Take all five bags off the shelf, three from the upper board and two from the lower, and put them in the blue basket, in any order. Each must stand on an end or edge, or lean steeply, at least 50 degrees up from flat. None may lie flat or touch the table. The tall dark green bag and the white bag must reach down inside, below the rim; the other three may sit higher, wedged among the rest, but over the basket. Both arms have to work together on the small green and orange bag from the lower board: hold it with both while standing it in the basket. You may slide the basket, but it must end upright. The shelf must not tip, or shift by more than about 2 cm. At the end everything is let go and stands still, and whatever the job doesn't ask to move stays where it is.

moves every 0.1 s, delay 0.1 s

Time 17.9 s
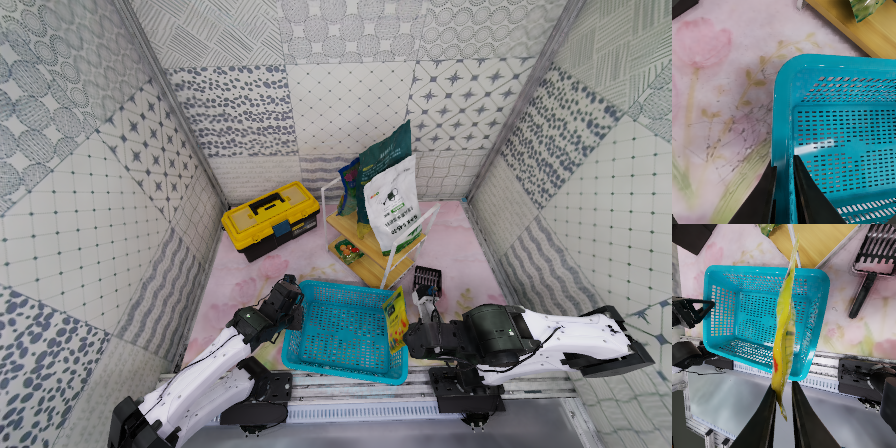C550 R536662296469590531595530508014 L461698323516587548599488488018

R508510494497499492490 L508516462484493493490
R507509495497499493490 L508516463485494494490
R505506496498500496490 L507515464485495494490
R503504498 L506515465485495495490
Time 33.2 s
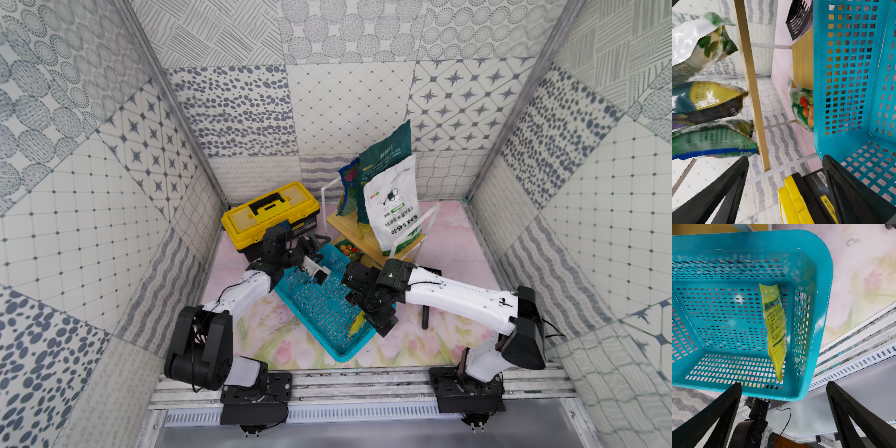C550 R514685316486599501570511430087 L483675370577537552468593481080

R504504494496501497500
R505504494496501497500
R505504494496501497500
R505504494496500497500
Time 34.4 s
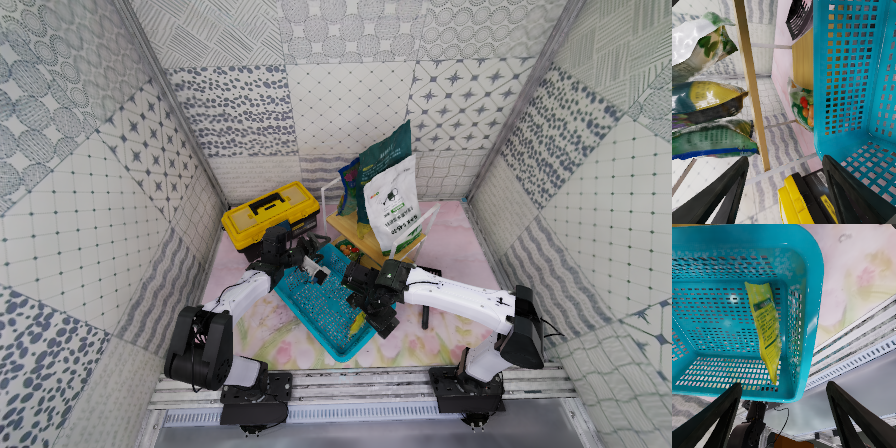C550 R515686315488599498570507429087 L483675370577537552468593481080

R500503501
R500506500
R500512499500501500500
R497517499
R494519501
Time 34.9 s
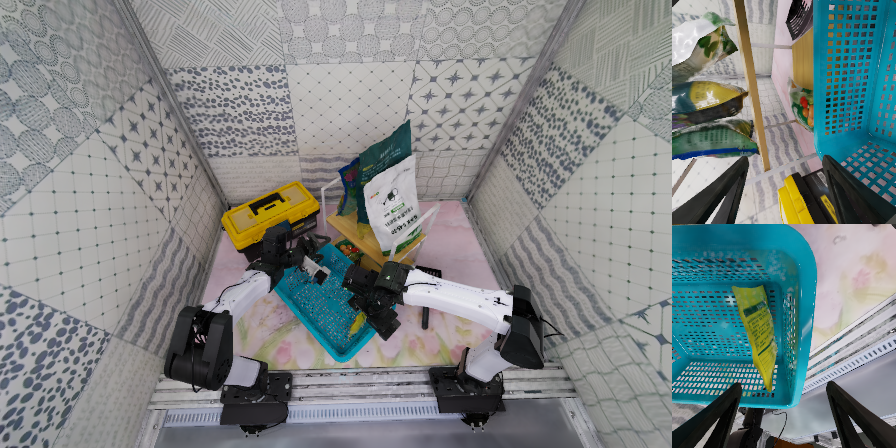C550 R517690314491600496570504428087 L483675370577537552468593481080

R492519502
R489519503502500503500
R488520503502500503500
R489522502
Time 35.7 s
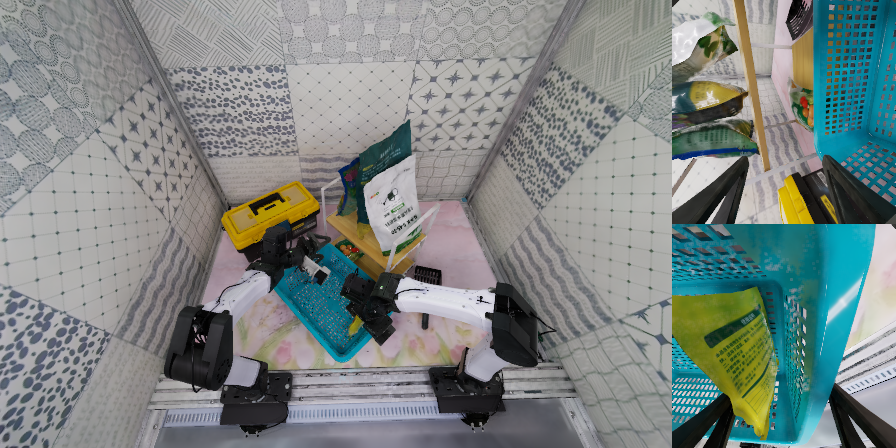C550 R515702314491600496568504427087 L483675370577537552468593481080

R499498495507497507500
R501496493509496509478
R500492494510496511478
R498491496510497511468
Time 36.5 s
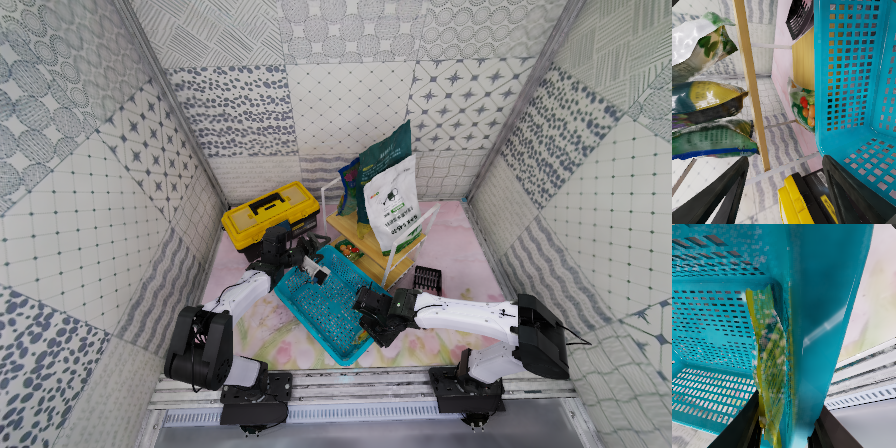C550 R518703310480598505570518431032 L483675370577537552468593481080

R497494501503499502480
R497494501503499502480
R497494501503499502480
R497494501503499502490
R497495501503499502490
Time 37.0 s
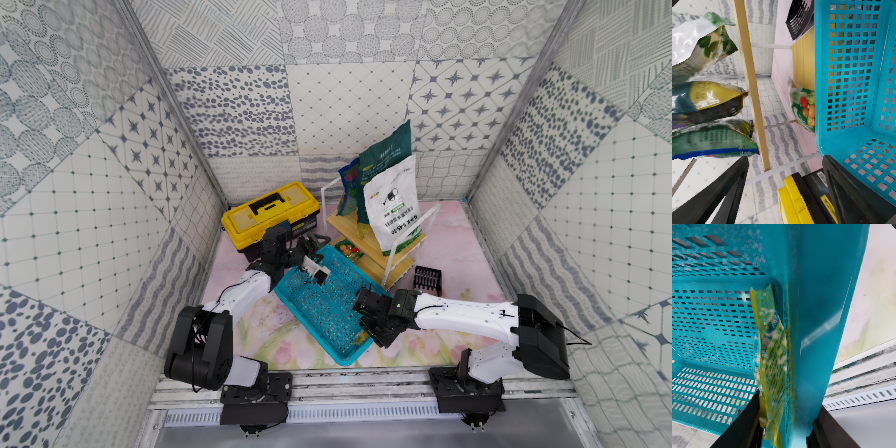C550 R518703310479598506570519431032 L483675370577537552468593481080

R496495499502498502490
R495496497502498502490
R495497491501496501490
R495498486500493501490
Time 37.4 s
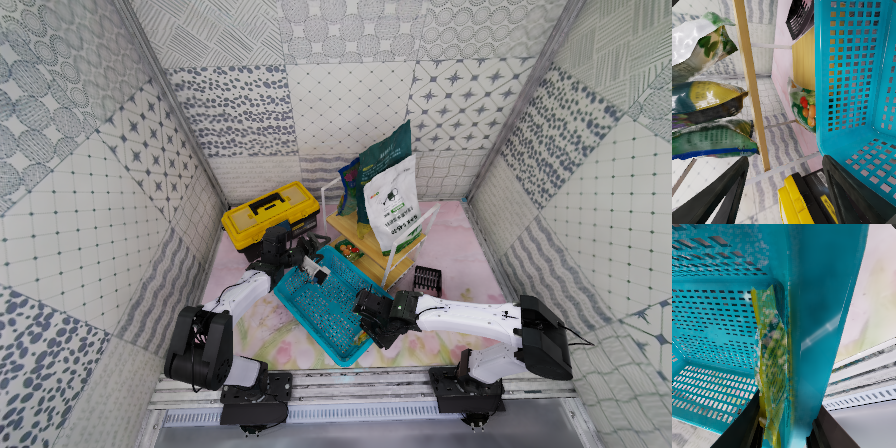C550 R517703309479597507571520432032 L483675370577537552468593481080

R502499485500490501490
R511500486500487501490
R518500488500484501490
R521500488499481500490
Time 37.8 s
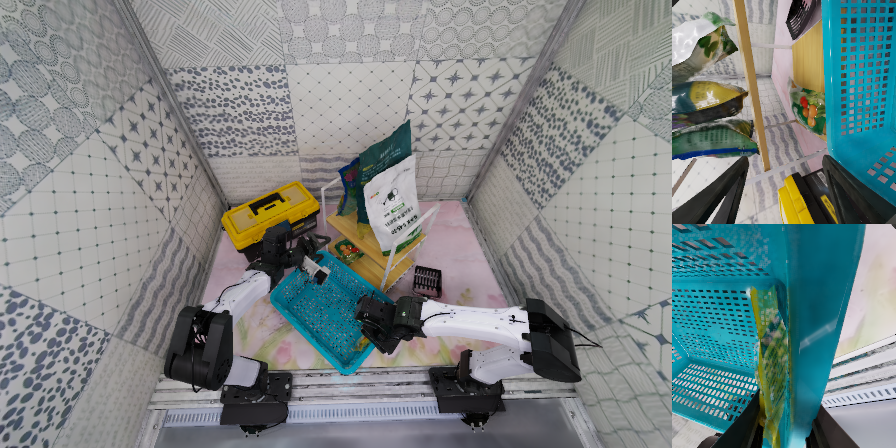C550 R520702306477597507576523439031 L483674370577537552468593481080

R521500489498480500490
R522500490498479500490
R523501492498479499490
R524501492499479499490
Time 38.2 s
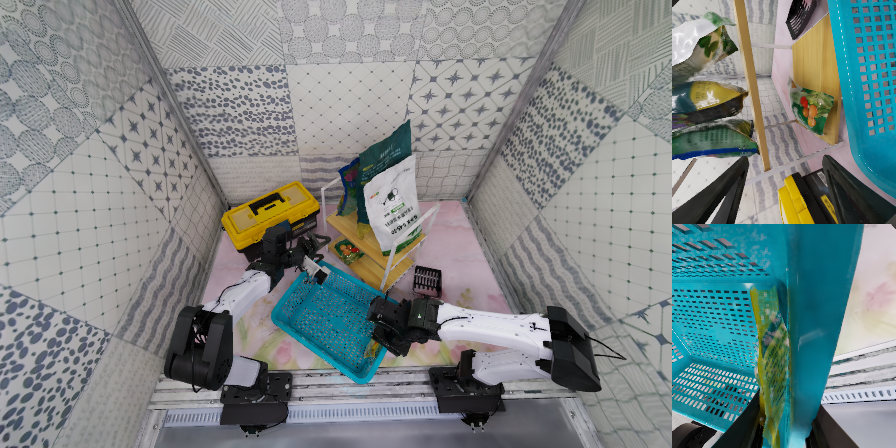C550 R527702304476597503585523452031 L483674370577537552468593481080

R524501494499479499490
R524502494498478499490
R525502495498478499490
R525502495498478499490
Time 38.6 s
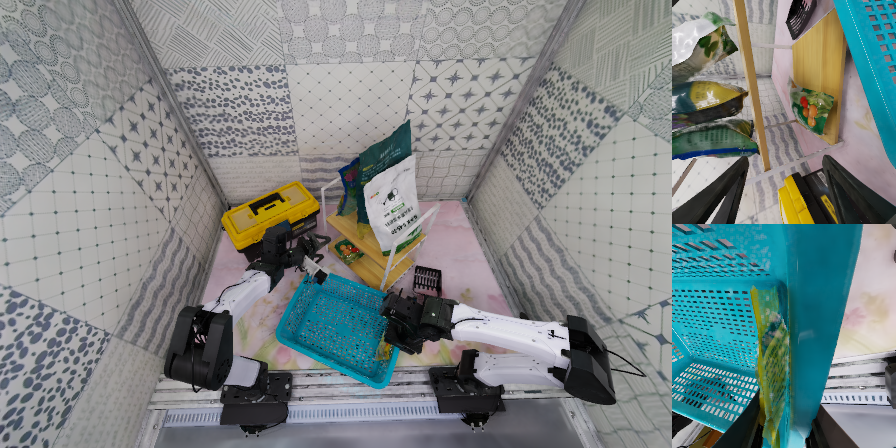C550 R534702304476597500591523467031 L483674370577537552468593481080

R525502494498477499490 L501503501
R526502493498477499490 L503505502
R526502493498477498490 L506513506
R526502493497477498490 L509519510
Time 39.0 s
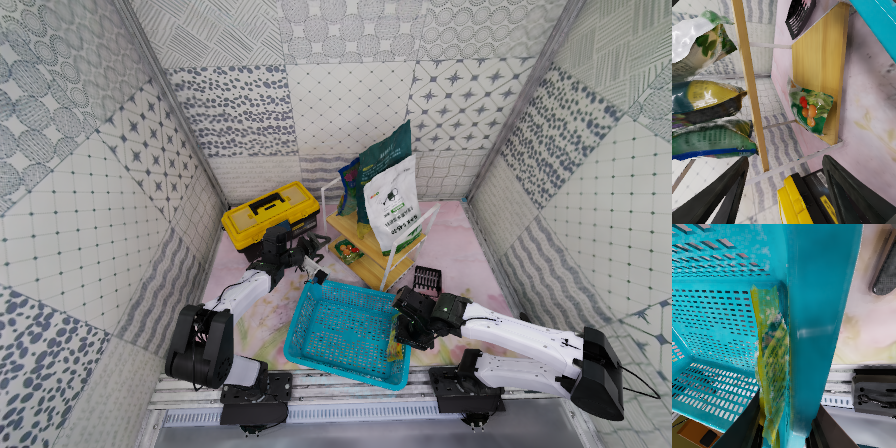C550 R542702305476597497596523483031 L484676371577537552468593481080

R519502492497481498490 L514527513499500499500
R511503492497486498490 L515530514
R506503492497490499490 L511521511
R505503492497493498490 L509517509
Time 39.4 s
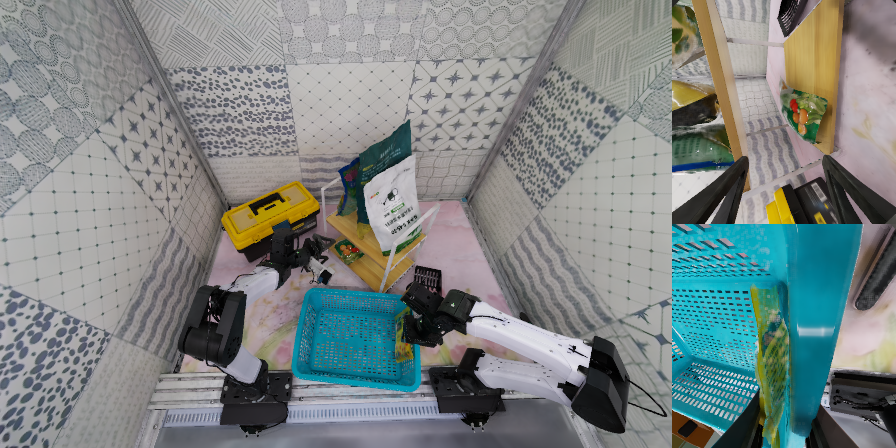C550 R545702305476597495597523494031 L488686375577539550467592478080

R504503493497495498490 L509513508
R504503494497496498490 L509516507
R504503494497497498490 L507514504
R504503495497498498490 L505511503
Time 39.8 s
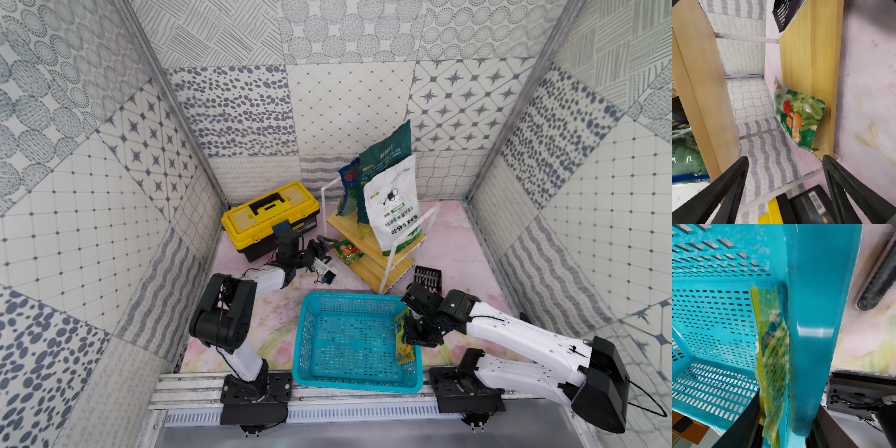C550 R545702304476597494597523496031 L490691378577538551468593480080

R504503495497498498490 L504509502
R504503496498498498490 L504511501
R503502497 L504512500
R503502498 L504512499
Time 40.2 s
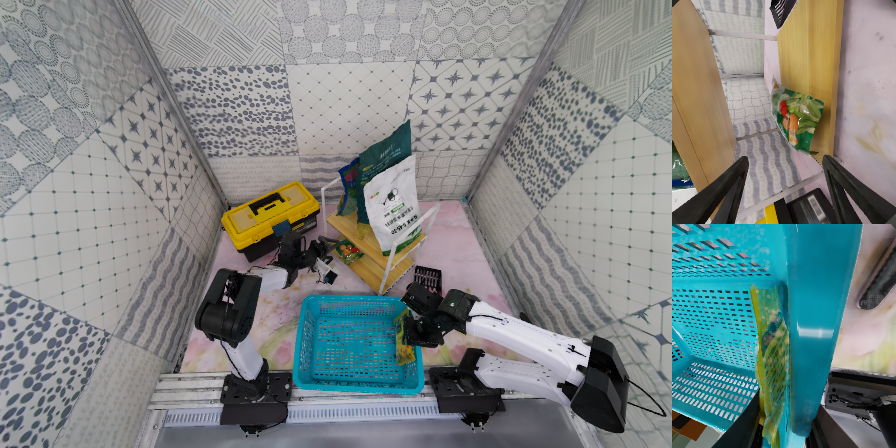C550 R546702304476597492597523498031 L491692379577537552468593481080

R503502498 L504512499
R503502498 L504512498
R503502498 L502510497
R503502498 L501507497
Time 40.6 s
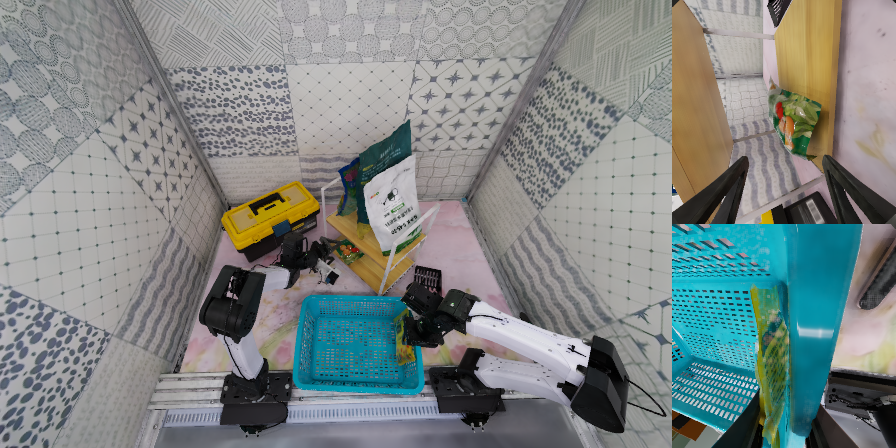C550 R546702304476597492597523498031 L492694380577536552468593482080

R503502498 L500506496
R503502498 L500507496
R503502498 L500507496497499500500
R503501498 L500507495497499500500
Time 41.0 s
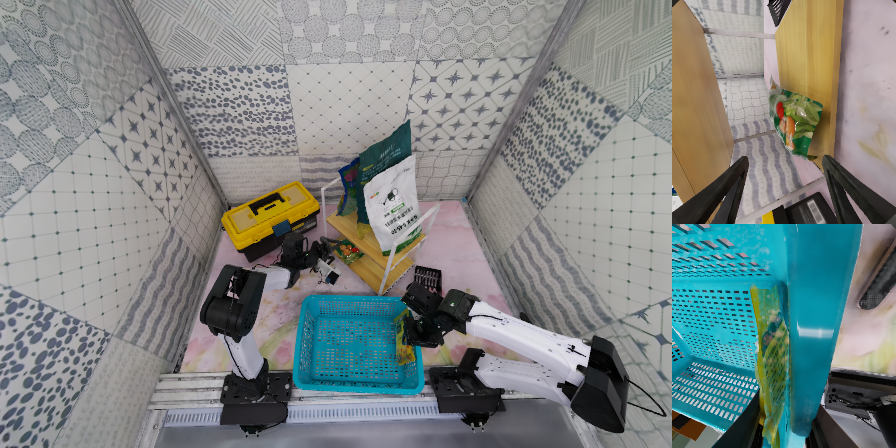C550 R546702304477597492597523498031 L492694380577536552469593482080

R503501498 L500507495497500500500
R502501498 L500506496
R503501499 L500503498
R502501499 L500502499
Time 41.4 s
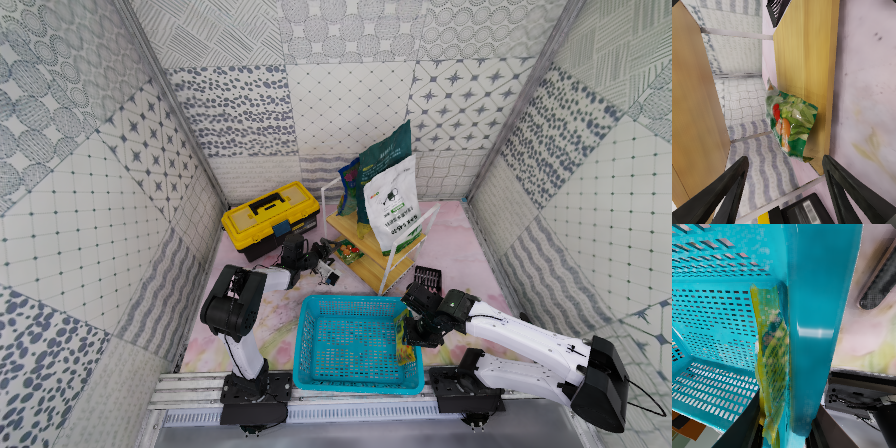C550 R546702303477597492597523498031 L492696379577537552469593480080

R502501499
R502501499
R502501499
R502501499
R502500499
R502500499
R502500499
R502500499
R502501499
R502501499
R502500499
R502500499
R502501499
R502501499
hold
R502501500499502500529 L502501501
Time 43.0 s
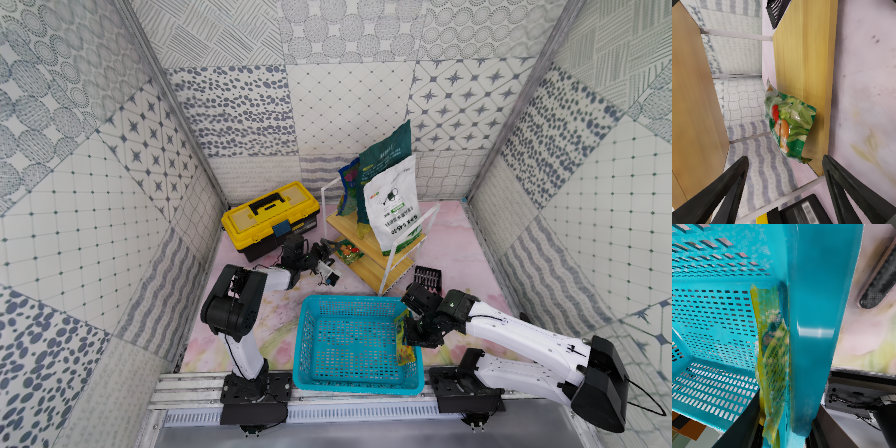C550 R546702303477597492597523498031 L492696379577537551469593480080

R502501500499504501529 L505503503
R499499502500504503520 L512506508
R487494510504504508500 L520506513502500499500
R483492513506503510500 L526504520503500498500
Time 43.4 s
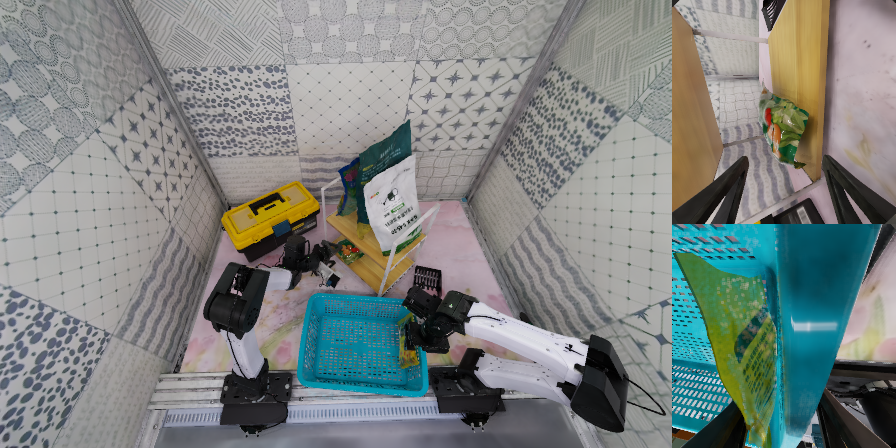C550 R551704300485598486599514495059 L495700379578539548468592477080

R482492514506502510500 L528501525505499498500
R482490515506502511500 L526497527505497498500
R482487515506502511500 L525495525505497498500
R484480515506501511500 L524493524505497499500
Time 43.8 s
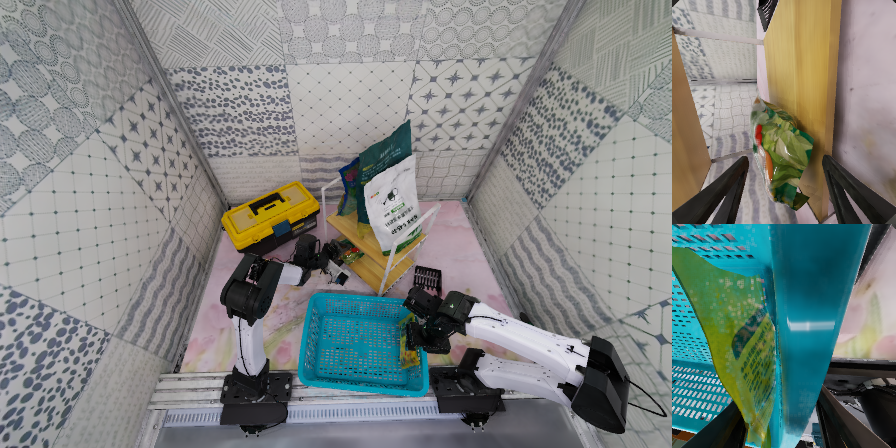C550 R552704300485598487599514494059 L501704383579539547469592476079

R485473515506501510500 L530493525506497499500
R500500500500500500500 L500500500500500500500
R500500500 L500500500500500500500
R498503502 L489497490
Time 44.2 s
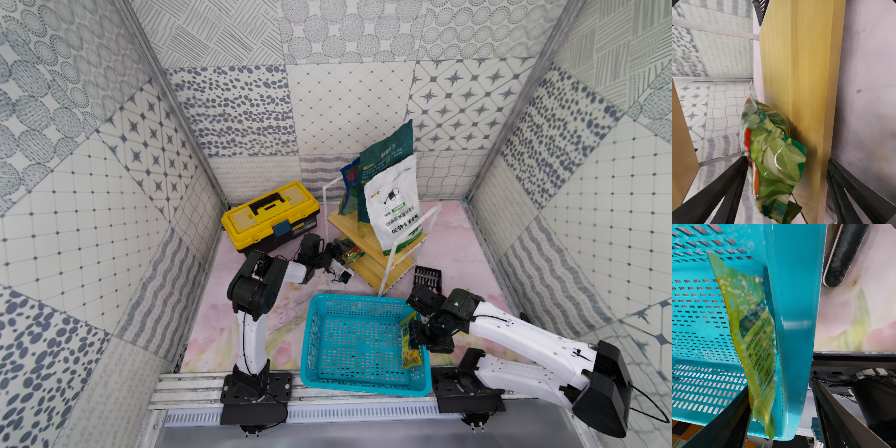C550 R554702299487598485599512492059 L503707384579540546468592475080

R495499505502500502500 L492497494
R492498507503500503500 L493497496
R491498508503500504500 L495496499
R490498509503500505500 L495496500
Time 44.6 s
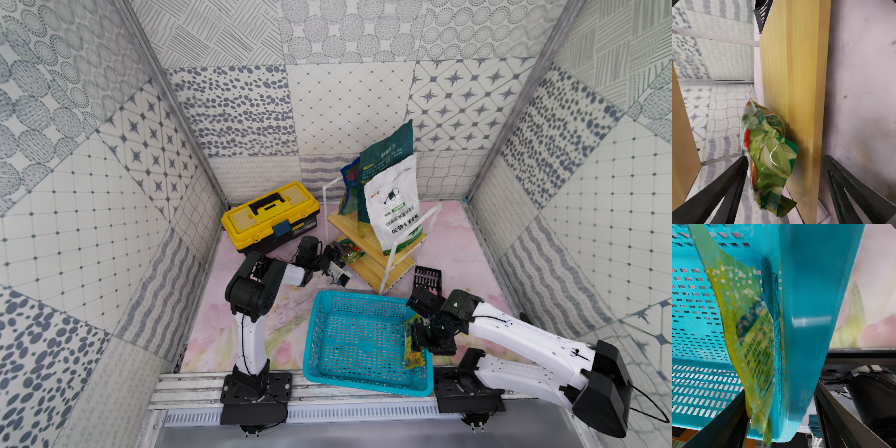C550 R555702298489598484599509492059 L502707382580540545469592475080

R489498509504500505500 L495495500
R489498508504500505500 L495495500
R489498508503500505500 L496495500
R490498508503500505500 L497496501
R490498508503500505500 L499496502
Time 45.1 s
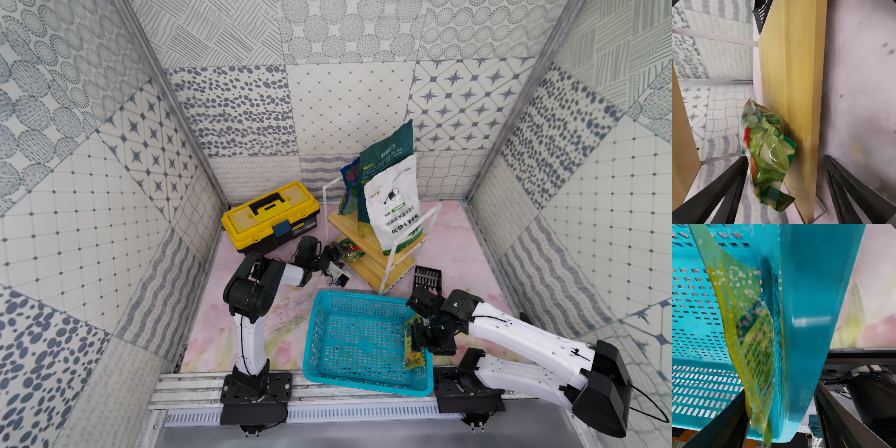C550 R555703298489598484599510492059 L501707382579541545468591474080

R491498506503500504500 L500496502
R493498505502500503500 L500496502
R495498503502500503500 L500496502
R497498502 L500497502
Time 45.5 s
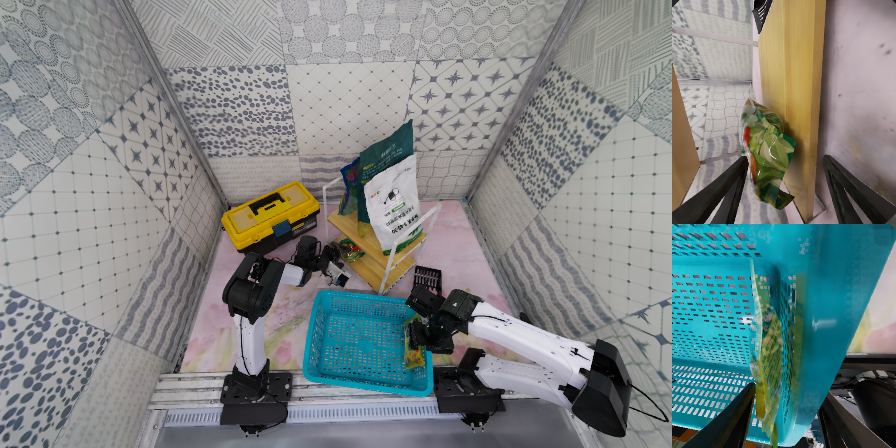C550 R553703300487598486599512493059 L501707382579541545468591474080

R498498500 L500498502
R499498500 L500498502
L501498502
L501498502
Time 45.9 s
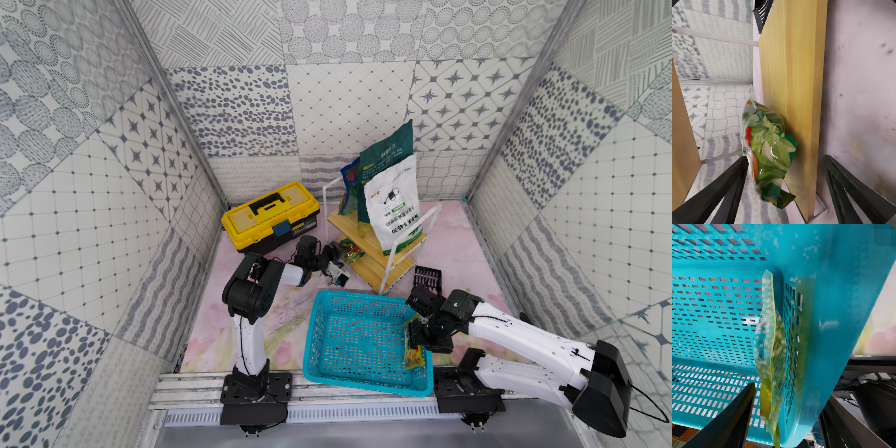C550 R553702300486598487599513493059 L501707382579541545468591474080

L501498502
L501498501
hold
hold
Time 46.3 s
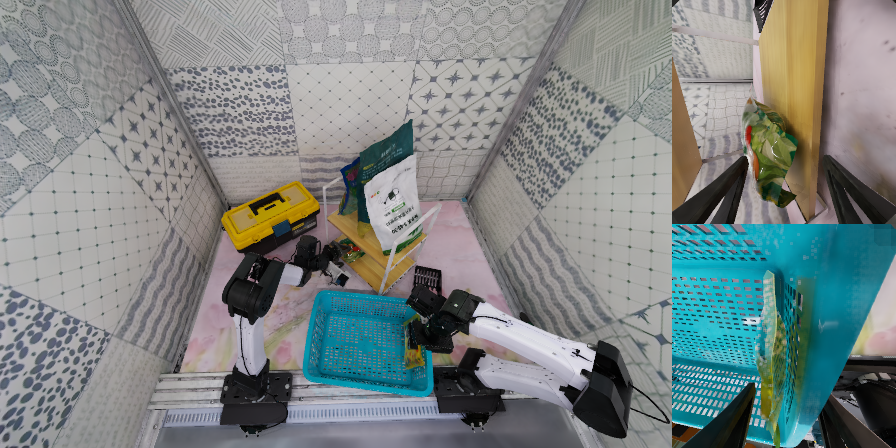C550 R553702300485598487599514493059 L501706382579541546468591474080

hold
hold
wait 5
R501500499500501502519 L499499500500500500460
R501500499501502505519 L498498499500500500460
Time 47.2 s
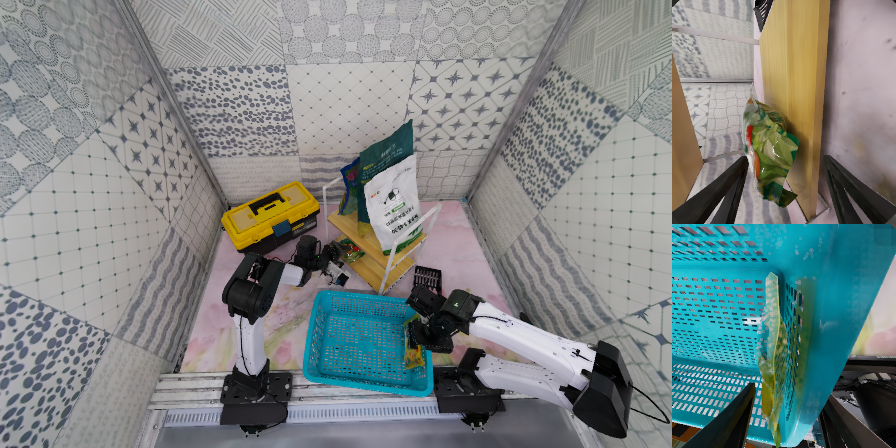C550 R553702300485598488599514493068 L501705382579539547469592476061

R502501499502504509496 L494498497499500500460
R503504498503504510487 L491504493496500502460
R502507497503504511478 L490500494498500501466
R501506497503504512485 L489497496498501500470
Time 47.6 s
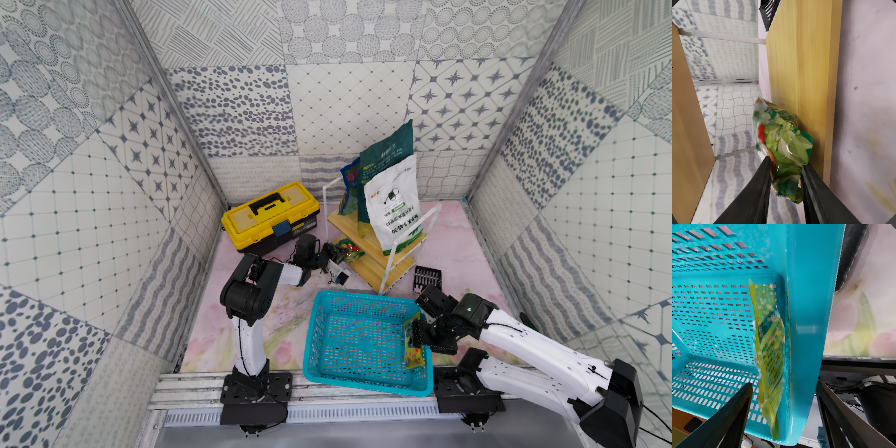C550 R554701300475596493596524488058 L500702382579538548468593479030

R499506499501503509460 L490494501501501499471
R499505499500501505467 L492491504503501499471
R499506498499499501482 L494492503
R499506498498500500487 L496493502
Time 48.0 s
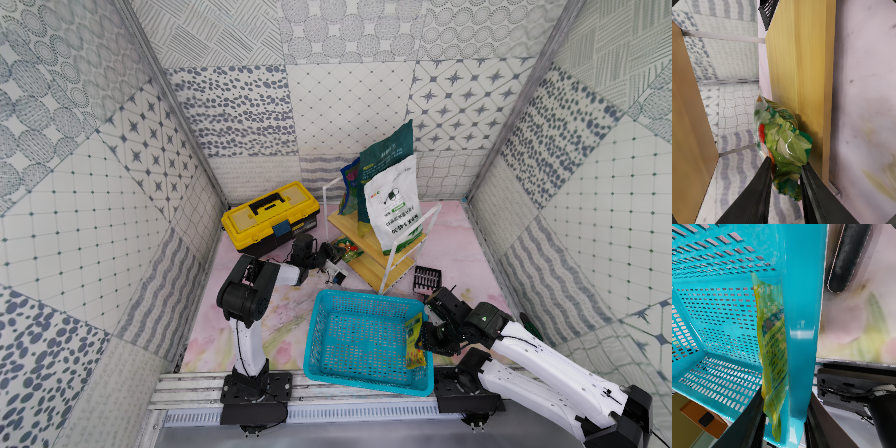C550 R554701300466594497593533487031 L499702383579537548467593482029

R497506499498499500487 L497493502
R494506499498499500487 L497493502
R489506500498498500490 L497493502
R485505501498497500490 L497493502
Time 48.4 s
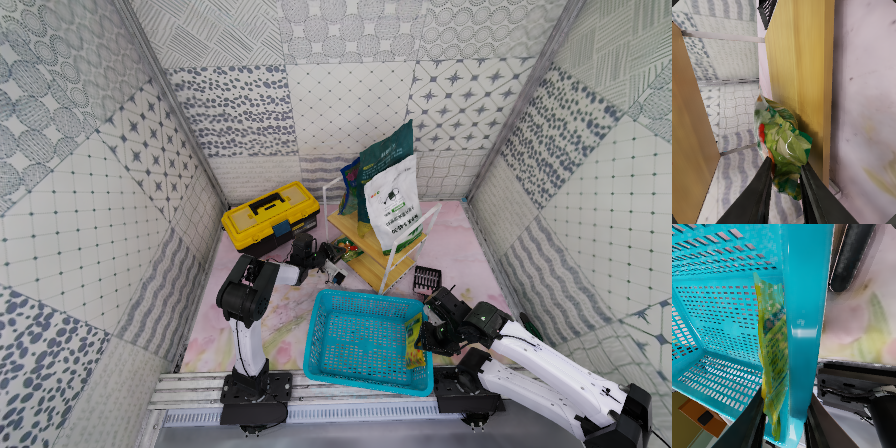C550 R553701300466594496594533488031 L498702383579537548467593482029

R482505502499497500490 L498494501
R483505503499497501490 L499495501
R485504503 L500496500
R489504503 L501497500
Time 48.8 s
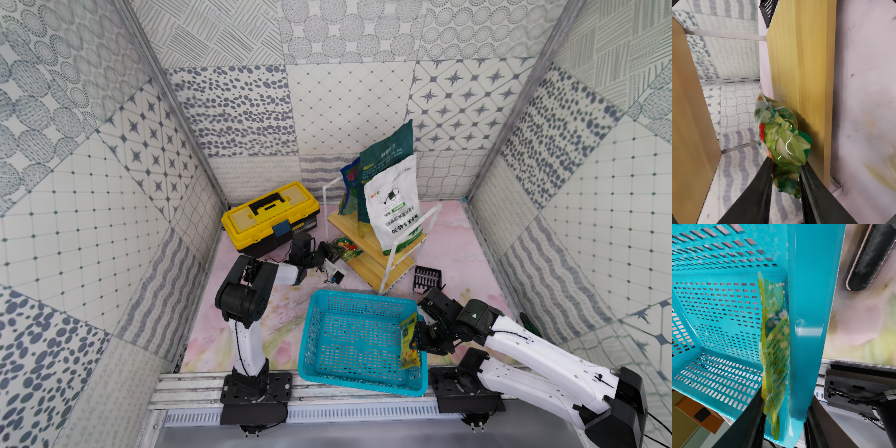C550 R550701300467594493594532490031 L497701383579537549468593482028

R488504502500498501490 L501497500
R487504502 L501497500
R485504503500497501490 L502497500
R486504503500497501490 L502498500
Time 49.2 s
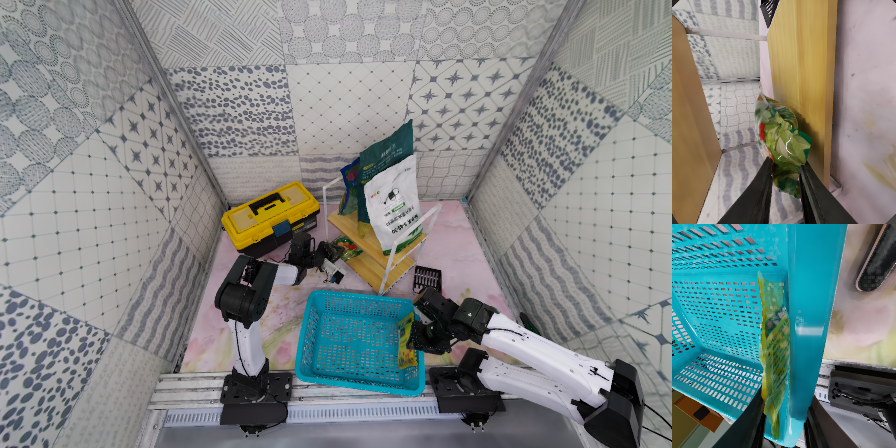C550 R547701300467594493594532492030 L497701383579537548468593482027

R489504503 L502498500
R492504502 L502498500
R494504502 L501498500
R494504502 L502498500
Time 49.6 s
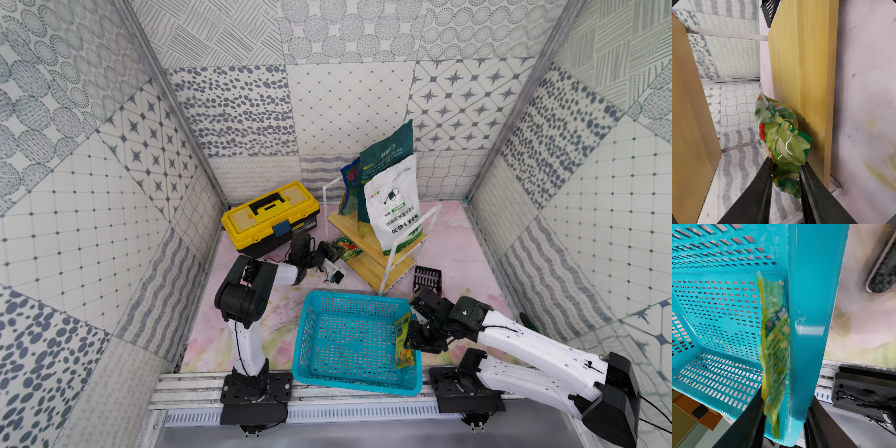C550 R546701300468594492594532492030 L497700383580537548468593482027

R494504502 L501498500
R494504502 L501498500
R494504502
R494504502
R494504502
R494504502
R494504502
R494502502 L501500500500501499524
R494501502 L501501500500501499524
R494500502 L501501500500501500540
R494498502 L499504502500499501531
R494498502 L498505502500499502521
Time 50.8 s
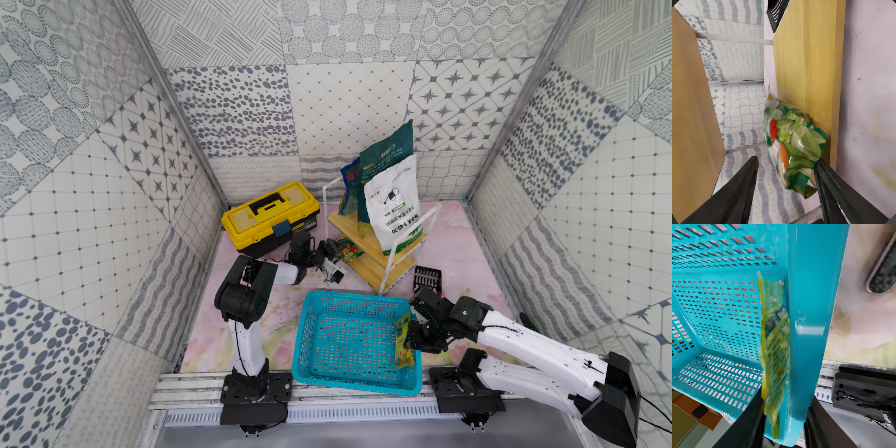C550 R546701300468594492595532492030 L499698383582534547471594484074

R494498501 L497508500499498503506
R495499501 L496511500498498503500
R495499501 L496511500498498503500
R496500501 L496511500498498503500
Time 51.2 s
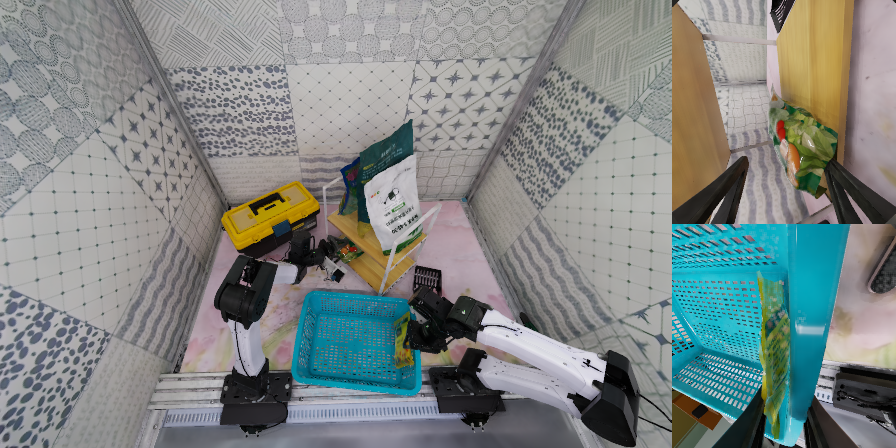C550 R545701300468594492595532493030 L499697383582533547471594484080

R496500501 L496511500498498503500
R496499501 L496511500498498503500
R497499501 L496511500498498503500
R497499501 L496510500498498503500
L497510500498498503500
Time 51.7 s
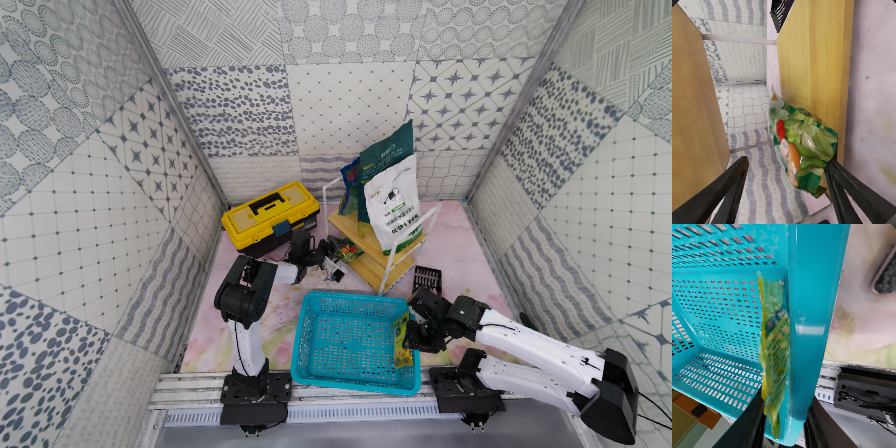C550 R545701300468594491595532493030 L498697384582533547471594484080

L497510499498499502500
L498508499
L499507498
L499507498
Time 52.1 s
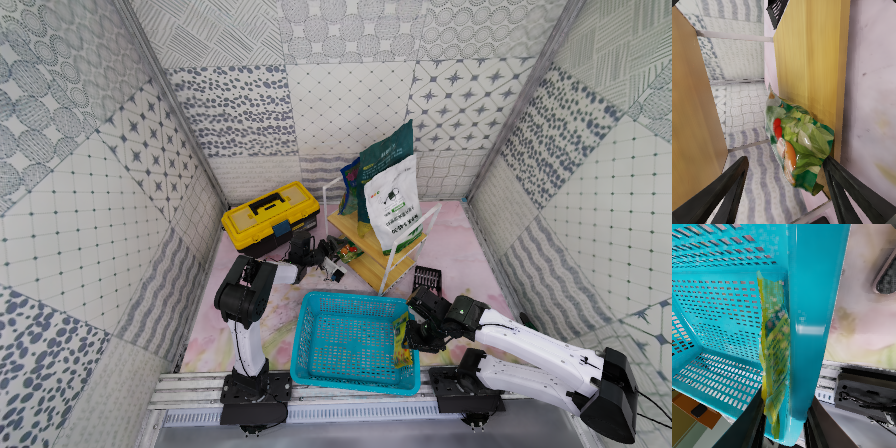C550 R545701300468594491595532493030 L498698384581534548470594484080

L499506498
L500505499
L500504499
L500504499
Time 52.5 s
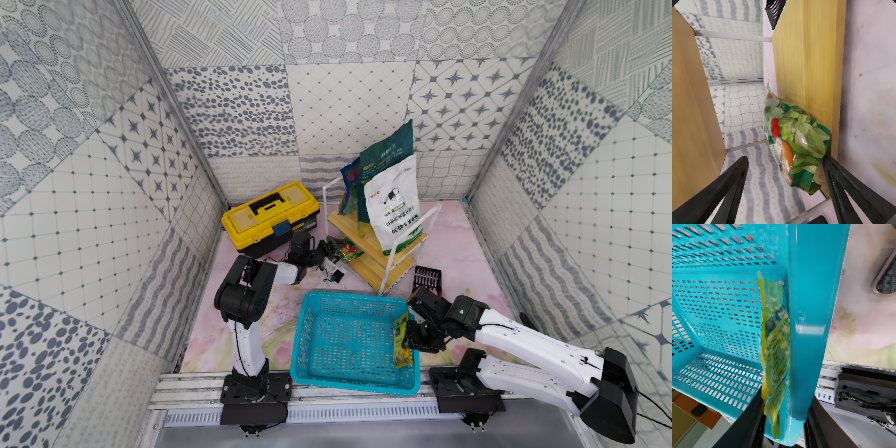C550 R545701300468594491595532493030 L498699384580535548469594483080

L500504499
L500503499
hold
hold
hold
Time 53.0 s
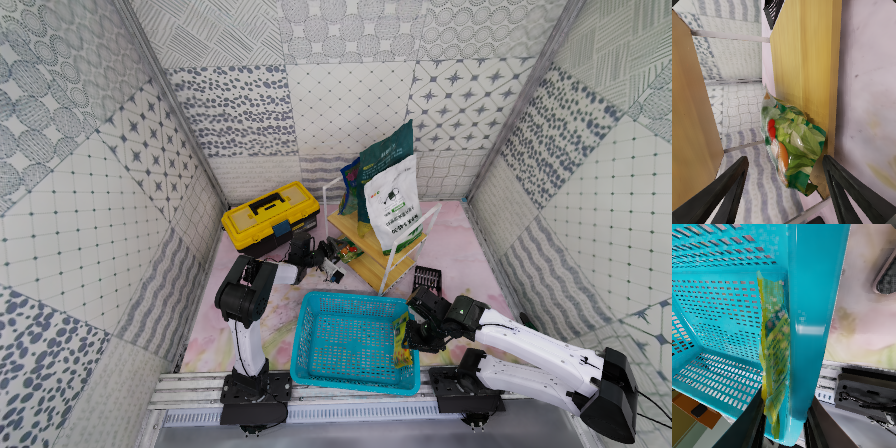C550 R545701300468594491595532493030 L498700383580536548469593482080

R500500500501500500540 L501499501
R500500499501500500540 L502499502
R502501499500500499535 L505499504
R504502498499501498511 L507498507
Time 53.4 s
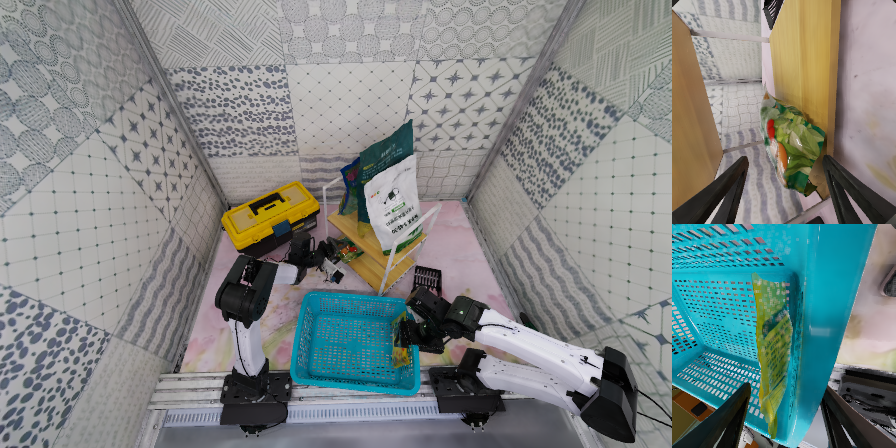C550 R543701301466594492594534495074 L498701383580536547469593482080

R505502498499501498505 L511495511
R505501498 L514492514
R505500498 L515493515
R505498498 L517496512
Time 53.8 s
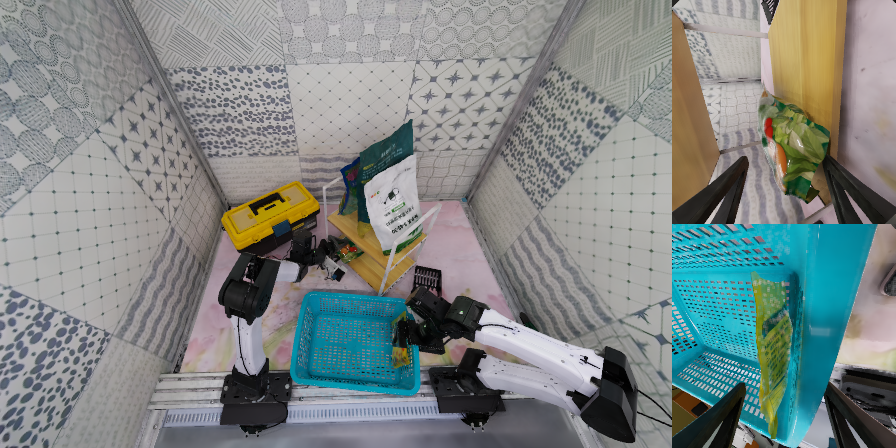C550 R544701300467594491594533494079 L499701387580536548469593482080

R506493499 L518500510
R506488500 L518501510
R507482502 L519501511
R506477503 L519500511
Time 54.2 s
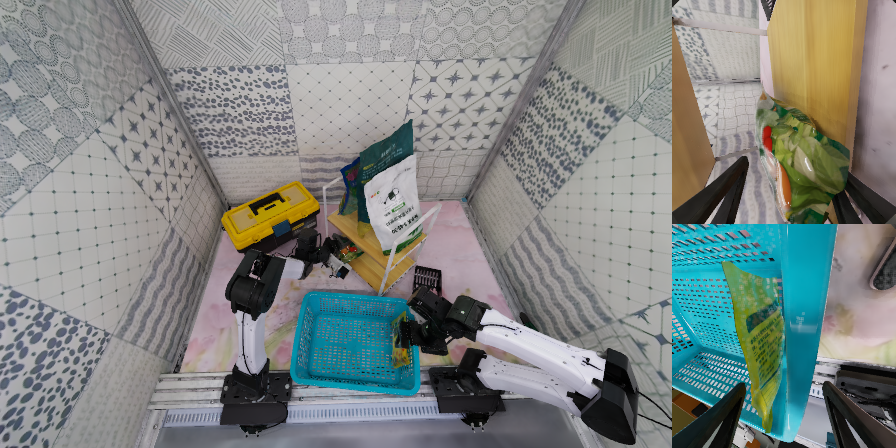C550 R546699300468594491595531492079 L503702390581536547469593482080

R506472502 L514500508
R506469500 L509500505
R505462498 L506500502499498500460
R504457497 L505501502499498500460
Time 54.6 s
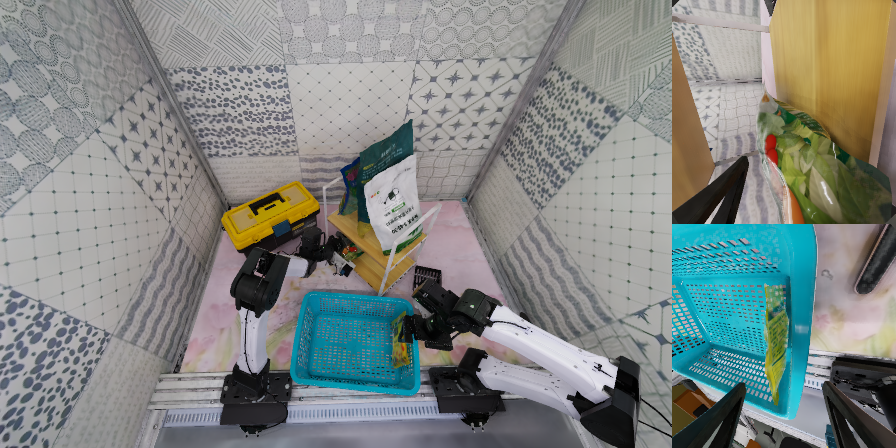C550 R546690302467594493594532493079 L505703391580536548469593482061

R502459495501496500500 L506498502500499499460
R501465495503495500500 L505499501500499500460
R497478494508491500500 L505499501499499500460
R493486495514487500500 L504499501499499500460
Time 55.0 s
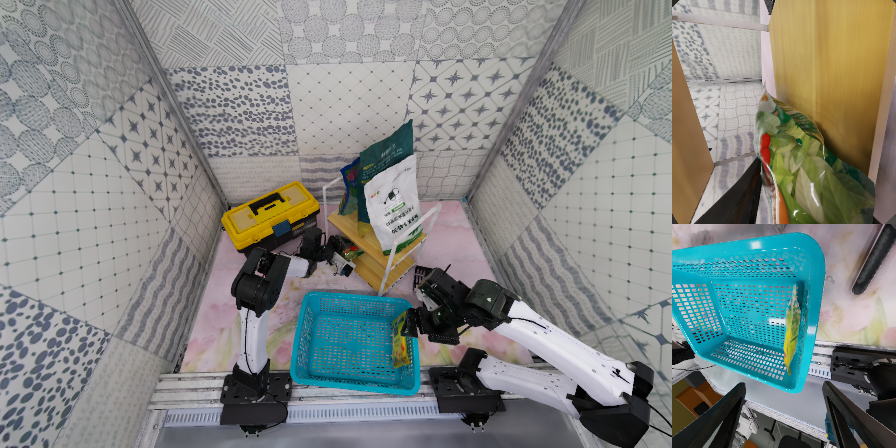C550 R545678301465593495594535498079 L506703391580535548469594483047

R489490497519486501500 L502500501499499500460
R485489503522487504500
R481489507523488505500 L498498499
R480489509524489506500 L497495499
